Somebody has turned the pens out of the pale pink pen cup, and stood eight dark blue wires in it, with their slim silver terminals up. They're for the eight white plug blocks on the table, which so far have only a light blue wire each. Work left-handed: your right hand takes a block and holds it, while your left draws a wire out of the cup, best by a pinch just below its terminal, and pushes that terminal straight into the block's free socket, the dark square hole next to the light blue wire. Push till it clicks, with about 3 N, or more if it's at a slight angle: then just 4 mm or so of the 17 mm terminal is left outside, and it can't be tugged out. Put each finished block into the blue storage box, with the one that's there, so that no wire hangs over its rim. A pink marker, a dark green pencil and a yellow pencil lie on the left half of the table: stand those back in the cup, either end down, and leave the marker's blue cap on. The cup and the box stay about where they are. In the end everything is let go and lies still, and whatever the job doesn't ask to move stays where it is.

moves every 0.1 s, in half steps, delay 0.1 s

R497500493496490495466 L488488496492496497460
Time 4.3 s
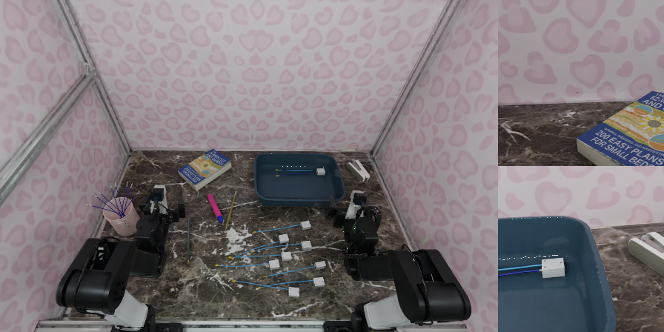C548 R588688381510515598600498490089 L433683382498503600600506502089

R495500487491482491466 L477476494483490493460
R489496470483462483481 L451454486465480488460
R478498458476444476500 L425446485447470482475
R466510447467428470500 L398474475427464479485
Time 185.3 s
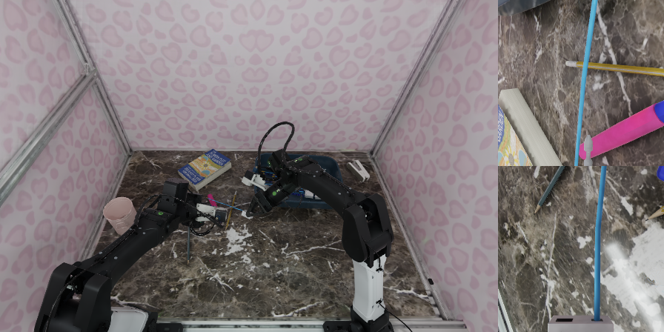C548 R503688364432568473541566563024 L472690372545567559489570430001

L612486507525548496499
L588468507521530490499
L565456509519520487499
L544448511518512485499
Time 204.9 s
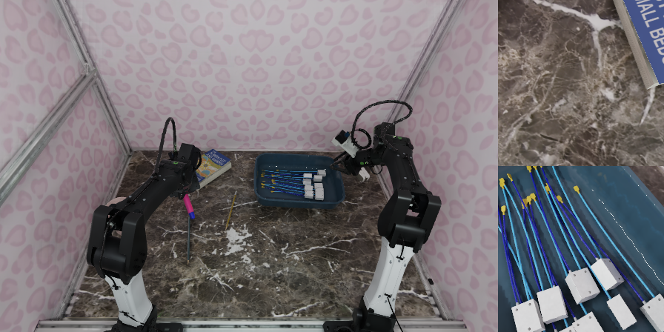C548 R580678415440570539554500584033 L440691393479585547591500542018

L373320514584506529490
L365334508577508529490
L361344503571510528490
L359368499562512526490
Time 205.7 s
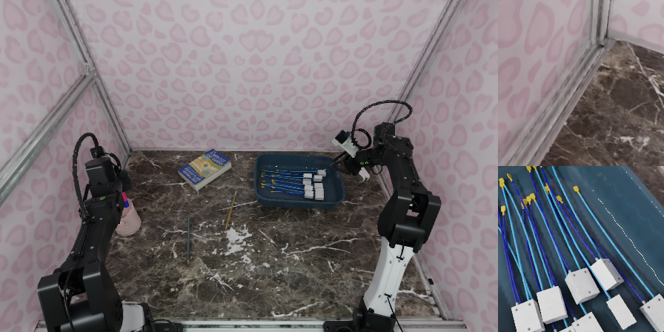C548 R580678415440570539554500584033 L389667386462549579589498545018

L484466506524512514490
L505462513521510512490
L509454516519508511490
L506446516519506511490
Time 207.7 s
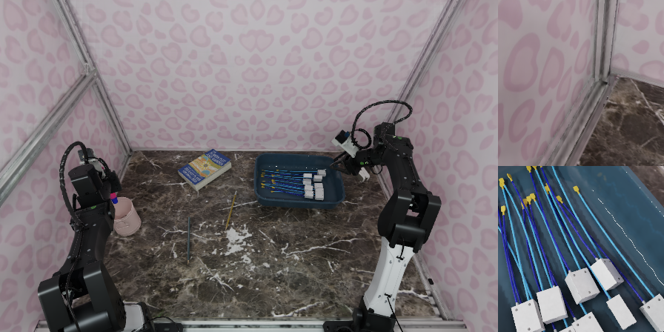C548 R580678415440570539554500584033 L385663386463536585592499540018

hold
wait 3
L499498502508500503490
L498496503515500506490
L501534496515500506490
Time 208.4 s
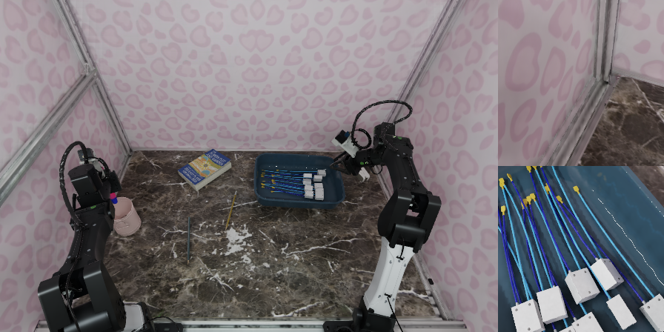C548 R580678415440570539554500584033 L384663386462535586591499540018

L506578485509500504490
L509608477503500500490
L508610479500500500490
L505594486500500500490
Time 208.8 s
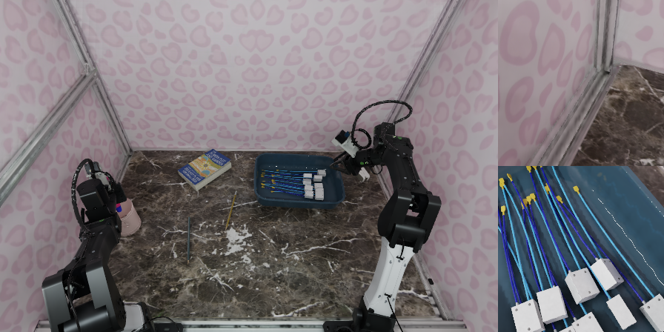C548 R580678415440570539554500584033 L386675383462534586591499540018

L504586488
L504562491501500498490
L504546491500500500490
L502526494
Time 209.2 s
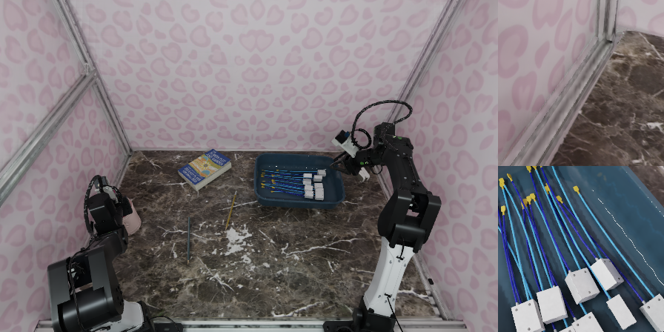C548 R580678415440570539554500584033 L387688381463537585591499541018

L502520494
L502522494
L503524492
L503526492495500497514
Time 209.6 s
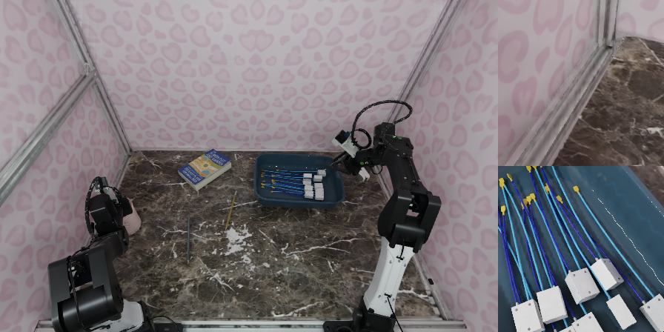C548 R580678415440570539554500584033 L387687381462534586591499541018

L503528492495500497510
L502524494495500497507
L501518496
L501508498
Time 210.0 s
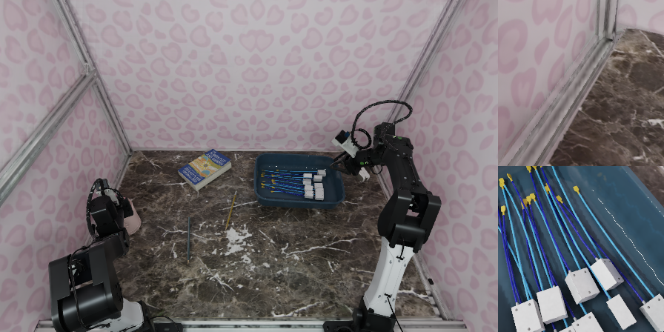C548 R580678415440570539554500584033 L387690380462536585591499541028

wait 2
L505492489
L509484480
L537472467488504496500
L565460460476506493500
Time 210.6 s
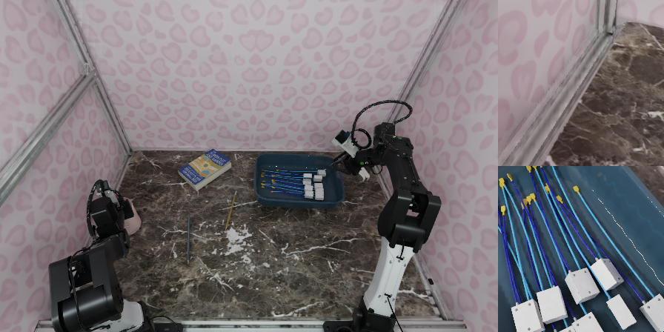C548 R580678415440570539554500584033 L388690379463538585591499540028

L603472464451512486500
L624490472430514478500
L637534471409512473500
L642578457393510472500
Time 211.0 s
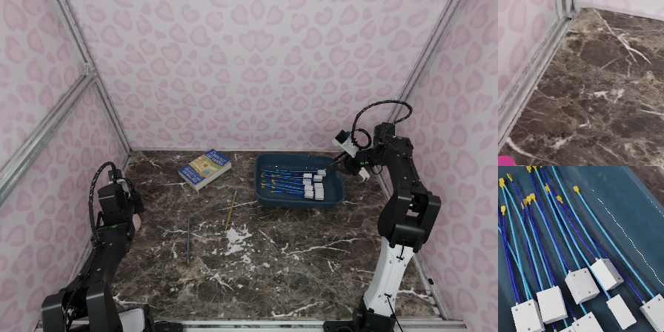C548 R580678415440570539554500584033 L405679379474551582595501530028

L639624444385508473500
L635640433382506476500
L624632430391506478500
L618614436402506480500
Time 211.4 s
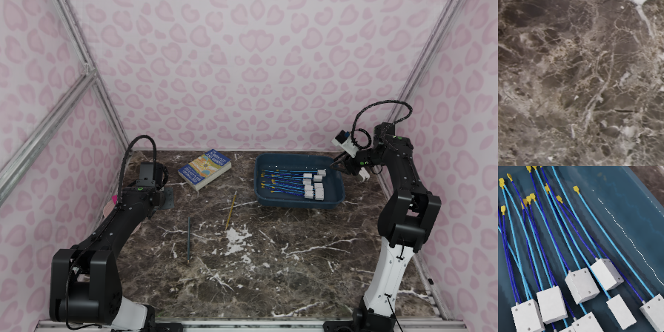C548 R580678415440570539554500584033 L430695379491587548598501517028

L590578444424502483500
L567550449443500487500
L534518455464496492500
L514500463476494496500
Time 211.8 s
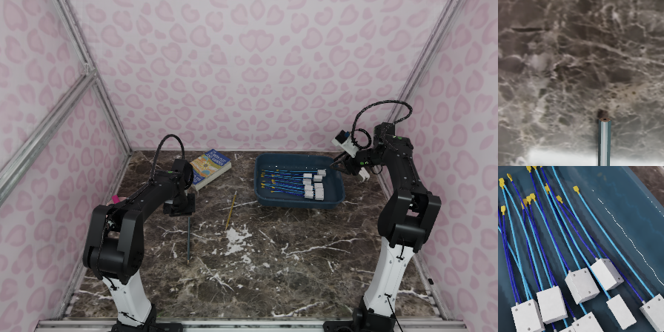C548 R580678415440570539554500584033 L445709375499599515599499512028

L504492473485494497500
L502492480488496499500
L501494481490498500500
L500494483490498500500
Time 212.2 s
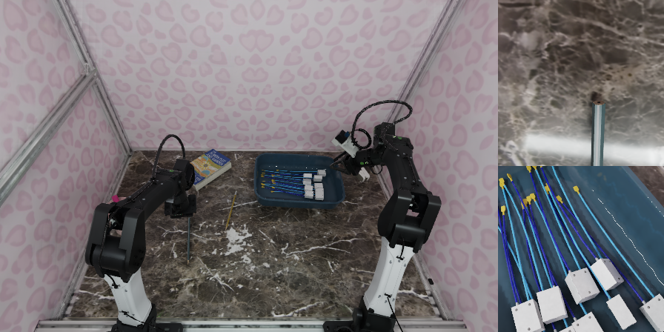C548 R580678415440570539554500584033 L446709373500599511599499514028

L500494486493498500500
L501498488493498500500
L500500490
L501500496
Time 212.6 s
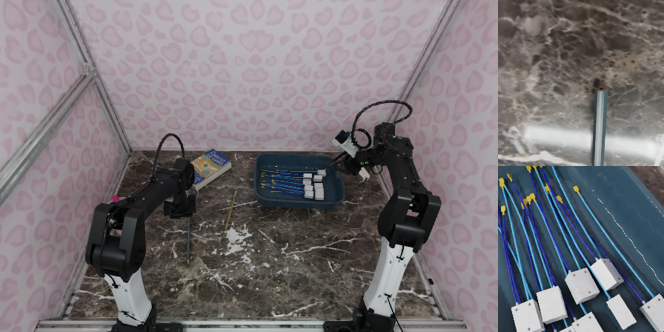C548 R580678415440570539554500584033 L446708372500600508599499515028

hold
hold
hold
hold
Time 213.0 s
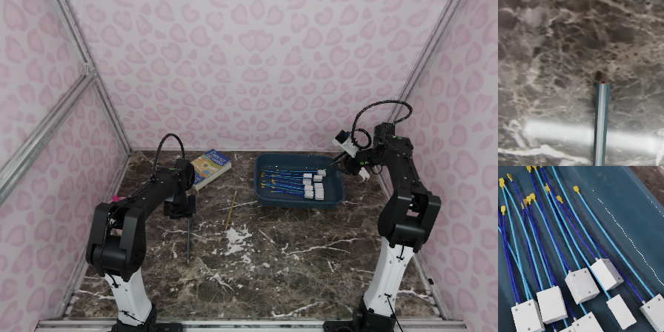C548 R580678415440570539554500584033 L446709371500600506599499515028

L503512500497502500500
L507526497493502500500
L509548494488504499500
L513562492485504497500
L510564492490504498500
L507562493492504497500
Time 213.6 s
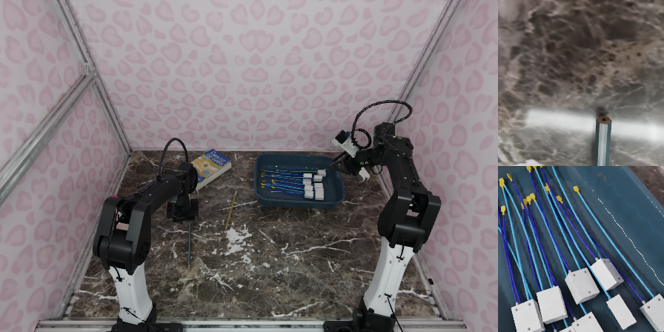C548 R580678415440570539554500584033 L447716370500600499599500514028

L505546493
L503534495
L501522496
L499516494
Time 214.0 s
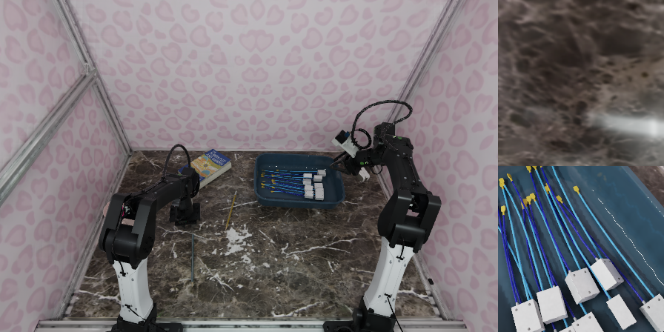C548 R580678415440570539554500584033 L448721370501600497599500514028

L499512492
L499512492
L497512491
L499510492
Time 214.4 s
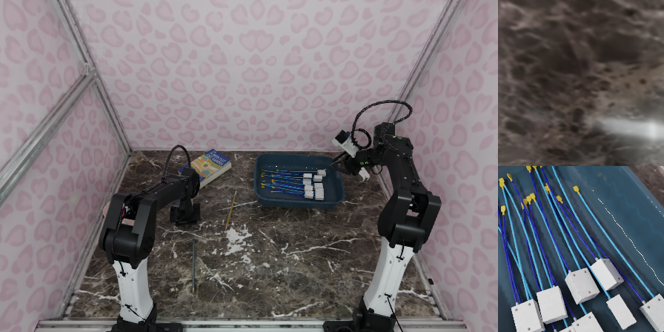C548 R580678415440570539554500584033 L448722370501600498599499514028

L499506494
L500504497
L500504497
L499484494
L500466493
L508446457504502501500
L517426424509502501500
